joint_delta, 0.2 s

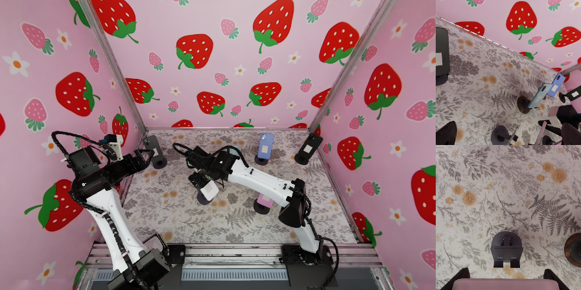R joints 63 123 126 -64 10 13, 265 144 211, 36 34 -87, 72 -69 3, 71. L joints 38 62 76 -61 53 1, 265 347 355, 82 -37 -43, -6 -81 58, 95. Camera -114 70 888, 63 0 -77, 0 -100 0

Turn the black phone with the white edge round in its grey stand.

R502508508490500505489 L529481449570528538501
